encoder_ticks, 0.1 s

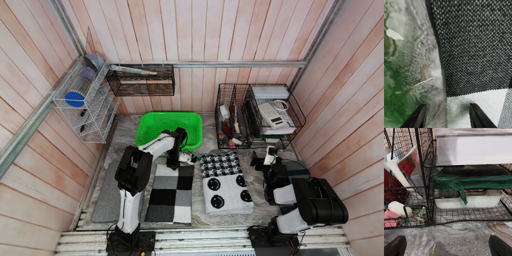R joints -3 88 10 69 4 1, 356 -332 103, 97 -11 -19, -12 -99 0, 88. L joints -26 120 89 -60 0 70, 348 130 22, -1 1 -100, -99 11 2, 45. Camera -102 48 885, 63 -1 -77, -2 -100 0
2019,3055,2158,2828,2090,2055,88,1748,3415,3059,1369,2046,2843,45

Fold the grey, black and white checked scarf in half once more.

2019,3055,2158,2828,2090,2055,88,1746,3420,3041,1396,2046,2835,45
